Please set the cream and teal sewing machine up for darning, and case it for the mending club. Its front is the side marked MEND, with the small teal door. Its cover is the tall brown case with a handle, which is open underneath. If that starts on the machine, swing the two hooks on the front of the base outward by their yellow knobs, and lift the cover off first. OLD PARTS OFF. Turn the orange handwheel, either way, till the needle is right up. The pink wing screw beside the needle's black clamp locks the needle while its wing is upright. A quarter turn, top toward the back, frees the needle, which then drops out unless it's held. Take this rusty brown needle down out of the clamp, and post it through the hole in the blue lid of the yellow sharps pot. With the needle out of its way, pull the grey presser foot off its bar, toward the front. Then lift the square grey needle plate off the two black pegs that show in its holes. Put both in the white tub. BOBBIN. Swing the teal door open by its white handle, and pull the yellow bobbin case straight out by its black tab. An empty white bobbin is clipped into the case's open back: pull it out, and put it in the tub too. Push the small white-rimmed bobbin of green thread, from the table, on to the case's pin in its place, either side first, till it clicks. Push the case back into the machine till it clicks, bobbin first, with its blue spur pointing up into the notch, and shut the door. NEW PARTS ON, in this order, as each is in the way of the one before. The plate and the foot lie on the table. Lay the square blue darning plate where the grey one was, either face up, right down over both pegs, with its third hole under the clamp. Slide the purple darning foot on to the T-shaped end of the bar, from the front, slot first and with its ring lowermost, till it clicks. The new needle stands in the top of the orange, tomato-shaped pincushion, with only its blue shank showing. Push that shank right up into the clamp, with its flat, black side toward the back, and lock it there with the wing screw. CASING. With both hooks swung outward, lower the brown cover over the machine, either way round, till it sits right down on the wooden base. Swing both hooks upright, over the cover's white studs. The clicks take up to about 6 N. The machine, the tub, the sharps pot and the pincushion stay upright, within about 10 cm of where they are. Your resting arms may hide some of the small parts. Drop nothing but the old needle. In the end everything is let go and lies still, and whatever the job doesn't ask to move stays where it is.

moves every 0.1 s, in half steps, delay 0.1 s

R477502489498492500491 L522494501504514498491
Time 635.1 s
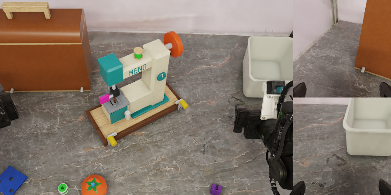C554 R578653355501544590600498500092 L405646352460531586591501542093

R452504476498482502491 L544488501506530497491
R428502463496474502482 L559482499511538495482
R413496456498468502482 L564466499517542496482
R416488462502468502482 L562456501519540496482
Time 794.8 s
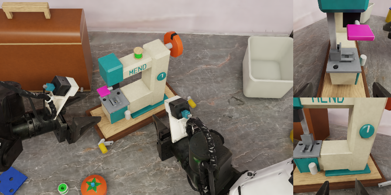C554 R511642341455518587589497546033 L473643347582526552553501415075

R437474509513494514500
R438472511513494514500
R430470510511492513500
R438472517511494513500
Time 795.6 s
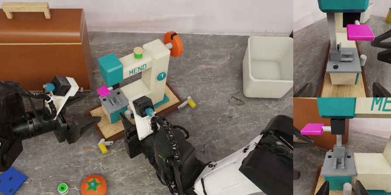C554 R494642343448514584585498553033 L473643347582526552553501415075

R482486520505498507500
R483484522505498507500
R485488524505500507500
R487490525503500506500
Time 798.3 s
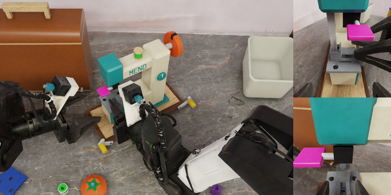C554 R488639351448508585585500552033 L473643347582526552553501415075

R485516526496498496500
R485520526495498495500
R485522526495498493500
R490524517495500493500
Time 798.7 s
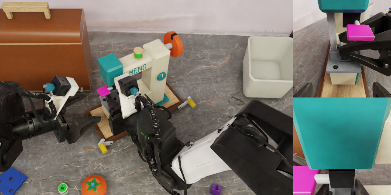C554 R485638357448505585585501552033 L473643347582526552553501415075

R495526507493500491500
R500526500493500491491
R500526500493500493491
R500522500495500493482
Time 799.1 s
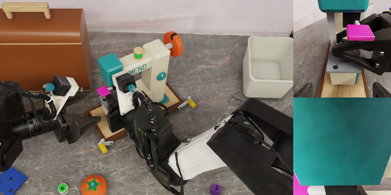C554 R484638357448506585585501552025 L473643347582526552553501415075

R500522500495500493484
R500520500495498493488
R500520498495498493491
R500520498495498495491
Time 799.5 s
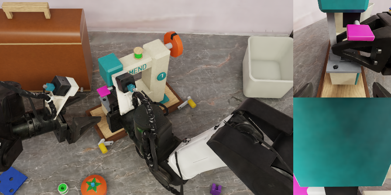C554 R484639357448507585585501552020 L473643347582526552553501415075

R505518491496500496490
R510516485
R515514478
R521514472
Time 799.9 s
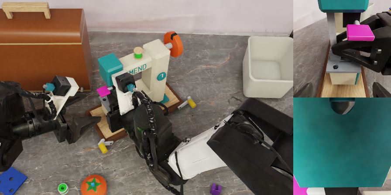C554 R485639357448506585585501553020 L473643347582526552553501415075

R521514474496502496490
R521514474495502495490
R519514474495502495490
R519514474495502493490
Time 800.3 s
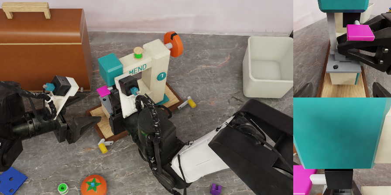C554 R486639355447506585585501553020 L473643347582526552553501415075

R517516472495502493490
R517514472495502493490
R515514472495502493490
R513514475495502493490
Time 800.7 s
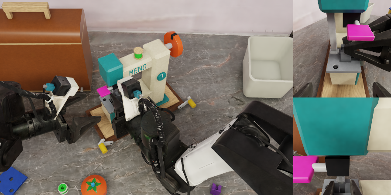C554 R488639353447506584585501553020 L473643347582526552553501415075

R510514481495502495490
R508514481495502495490
R508514481495500495490
R508514485495500495490
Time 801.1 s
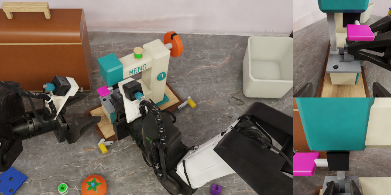C554 R488639351447507585585501553020 L473643347582526552553501415075

R505514493496500496490
R502514496
R502512498
R502512498
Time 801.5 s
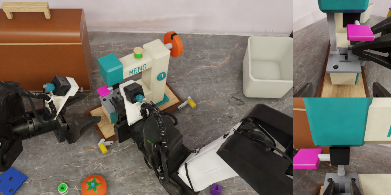C554 R489639351447507585585500553020 L473643347582526552553501415075

R502512498
R500512498
R500512498
R500512500
R500512500
R500512500
R500510500
R500512500
R514504484496502496490
R526496467496502496490
R539492444495502493490
R542490434493500491490
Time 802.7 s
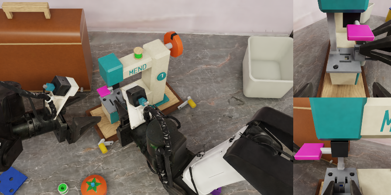C554 R493641344447514584584498554020 L473643347582526552553501415075

R557480464491504495490
R574468501490510497490
R570464524492514501490
R565434546498514514490
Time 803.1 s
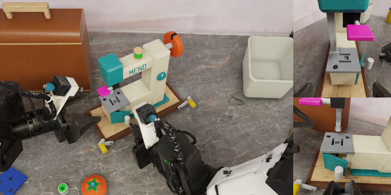C554 R504649338453533582585492552020 L473643347582526552553501415075

R556414553503514523490
R558410557505514525490
R560410559507514525490
R555412561507514523490
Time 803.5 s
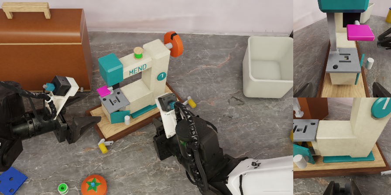C554 R519650344464544582590495543020 L473643347582526552553501415075

R555410565509514523490
R550402572511514523490 L507498507
R547392584515514524490 L514498514502500500500
R546384590517514524490 L522496521
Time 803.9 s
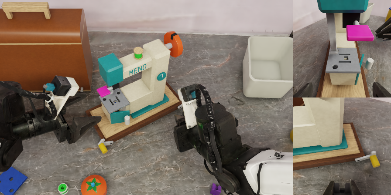C554 R532652350474554580594497533020 L475642347583525551552502415075

R523386575523508523490 L516502520
R525386575524508521490 L514514520
R531388582522508519490 L514520520496494500500
R543382598522512519490 L519522524496494500500
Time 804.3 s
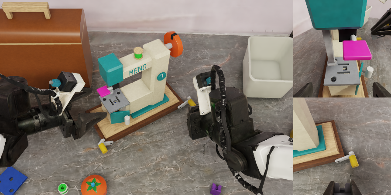C554 R539651353477559577596500529020 L477641348583524550551503414075

R530384588528510517490 L514516522496494500500
R510398570528504515490 L506512519498492500500
R516412568523504513490 L508512517498494500500
R534410587521508511490 L514516518
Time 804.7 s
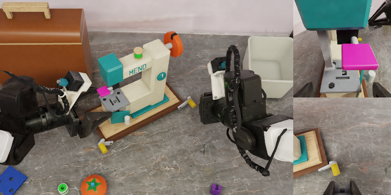C554 R546649358482562576598502522020 L480642350583524551551503414075

R554398605521514511490 L522520521494498499500
R543400596525510509490 L516520518494496499500
R544406588523510509490 L506516515496496500500
R548414586519510506490 L499514512496494500500
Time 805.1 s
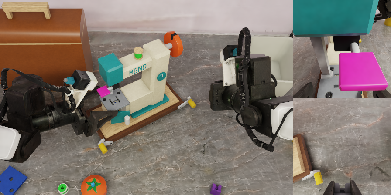C554 R556647366489568573599503513020 L483643351584524549550502414075

R561412596517512506490 L497514510496494500500
R552408591524510505490 L497514510496494500500
R552410587524510505490 L497514510496496502500
R556414585520510504490 L497512508
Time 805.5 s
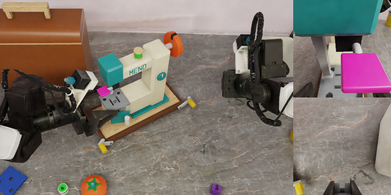C554 R565646372495573568600502505020 L483644352583525550551501414075

R567412596518512502490 L497506506
R556412587522510503490 L500504502
R558414585522508501490 L500506500
R560418586518508500490 L500506500
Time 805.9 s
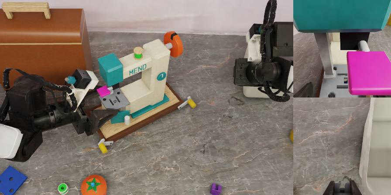C554 R574644378500577564600502498020 L483644352583525551552501415075

R569418597518510500490 L498504500
R581418602518514500490
R585422599516514498490 L500504498
R579424596516512498490 L500502498
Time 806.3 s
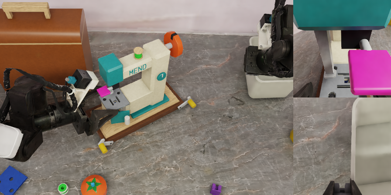C554 R583643386503581558600502492020 L483644352582525551552501415075

R579430596519512496490 L500502498
R576434591519512496490
R571438585521510496490
R565438578521510494490
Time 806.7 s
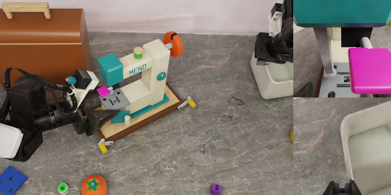C554 R592643394506585553599502487020 L483645352582526550552501415075

R562438572523508495490
R556436571525508493490
R553438567527506493490
R551436564529506493490
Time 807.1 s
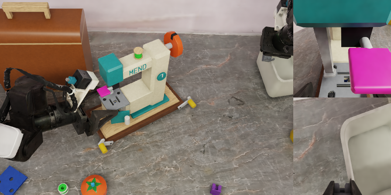C554 R596643398507587550599501484020 L483645352582526550552501415075

R547434564531506492490
R547432566533506492490
R547432566535506492490
R548430568535506492490
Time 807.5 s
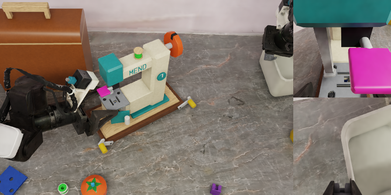C554 R598644400507587549599501483020 L483645352582526550552501415075

R549430566535506492490
R545428564535506492490
R539428559535504492490
R536428557535504492490
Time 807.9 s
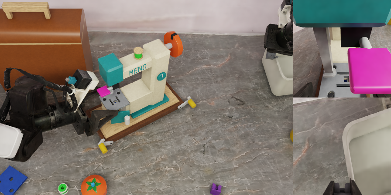C554 R599644401508587549598501482020 L483645352583526550552501414075

R534428556535504492490
R534428556535504492490
R534428556535504492490
R532432554533504492490
R524442549529502493490
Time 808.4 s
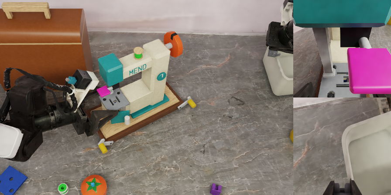C554 R603640403510584554598501481020 L483645352583526550552501414075

R515458540525500495490
R502474530519498496490
R495486522512498497490
R494492513506498499490
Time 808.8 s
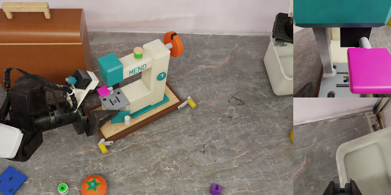C554 R605636407512579560598500480021 L483645352583526550552501414075

R495498505
hold
R498502500
hold
hold
R498502500
hold
R498502500
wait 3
R498474504512498499490 L500500500500500500491
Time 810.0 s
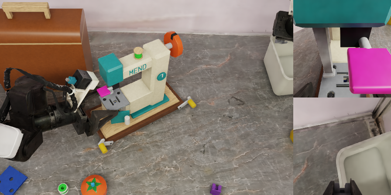C554 R605635408512578561598500480021 L483645352583526550552501414075

R499446506525496497490 L500500500500500500491
R510434501529498495490 L502490500504500496482
R521410492531502494490 L502480500507500493482
R551398496533506494490 L500480498507500493483
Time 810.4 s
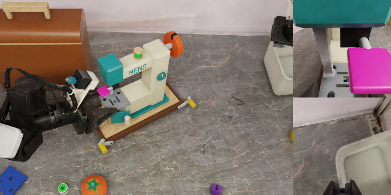C554 R605636407513576564598499481021 L483644352583525550552501414057

R577408495529512493490 L498482498505500491487
R587448494521514496490 L498484496505500493491
R582486489512514499490 L498488496503500494491
R545520493504508500490 L496494496500500496491
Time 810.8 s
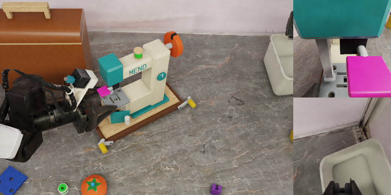C554 R617631407519570568596499474021 L483642352583522551552502414057

R517548496498502502490 L496498496
R500568500494500503490 L496498496
R498586502491500505490 L496498498
R496594500489500505490 L496498500
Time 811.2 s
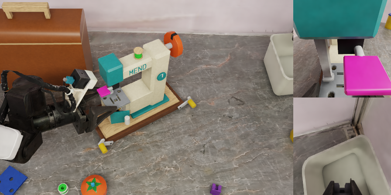C554 R620638406520572566596499472021 L483642352584521550551501414057

R496594500489500505490 L496496502
R484572498491496505490 L496498502
R472552499496494504490
R454528497498492502490
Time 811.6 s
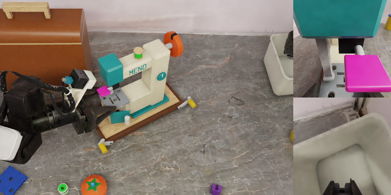C554 R620651405518577561596499472021 L483642352584521551552500414057

R440514497500488502490
R432502496502488502490
R434490494504488500490
R433482488504488502490
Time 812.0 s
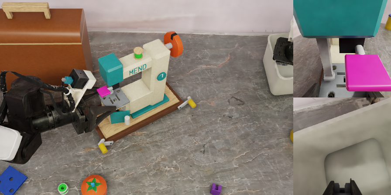C554 R612657405515579559597499477021 L483642352584521551552500414057

R433466490506488501490
R436450495510488501490
R438452495510488501490
R454452497510490501490
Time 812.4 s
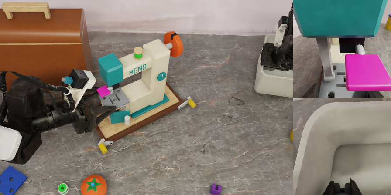C554 R602659403511580558599499483021 L483642352584521551552500414057

R458454497510492501490
R460454495510492501490
R458454495508492501490
R462454496508492501490
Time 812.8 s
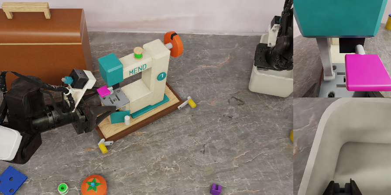C554 R598659402509580559599499486021 L483642352584521551552500414057

R466456496508492501490
R470458495508494501490
R471458493508494501490
R469458492508494501490
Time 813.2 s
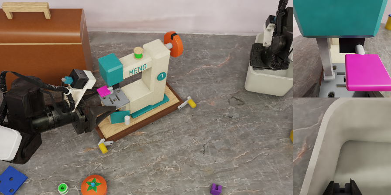C554 R595658402508581559599499488021 L483642352584521551552500414057

R466458494508494501490
R470458497508494501490
R476458497510496501490
R484458496508496501490
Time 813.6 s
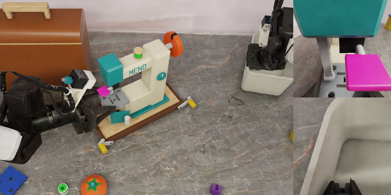C554 R592658402507581559599499490021 L483642352584521551552500414057

R486458496508498501490
R488458497508498501490
R488458497508498501490
R490460497508498501490
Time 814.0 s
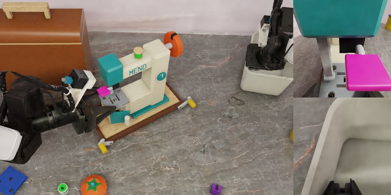C554 R591655402506580560600499491021 L483642352584521551552500414057

R494472499506498501490
R498490500
R500506500
R500512498
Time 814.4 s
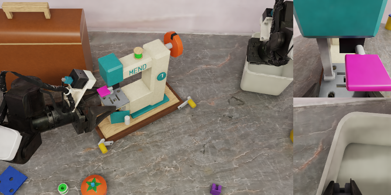C554 R590652402506578562600499491021 L483642352584521551552500414057

R502510498
R502510500
R502508500
R502506500
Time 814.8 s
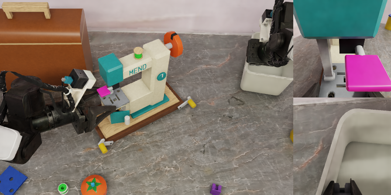C554 R590652402506578562600500491021 L483642352584521551552500414057

R502506500
R502508500
R502508500
R518522500492508501490
R534536500484514502490
R551544510478520501490
R563550515476526501490
R565548512477528503490 L493498491
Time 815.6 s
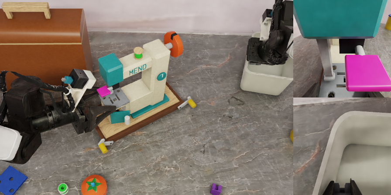C554 R593655405507580559599501487021 L483642352584521551552500414057

R562544507478528501490 L486496480
R551536508484524502490 L483496472
R543528511488520501490 L483496470
R530536502490514501490 L492500463
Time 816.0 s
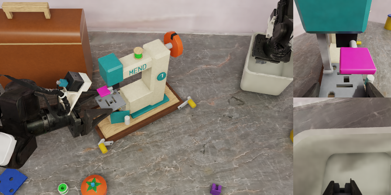C554 R600659410511583555598501478021 L480641348583521551552500415057

R523546495490510499490 L499502458
R518542488490508499490 L493498443498506500490
R516534488490508499490 L486492434494512499490
R515528490492508499490 L472484428496520498490
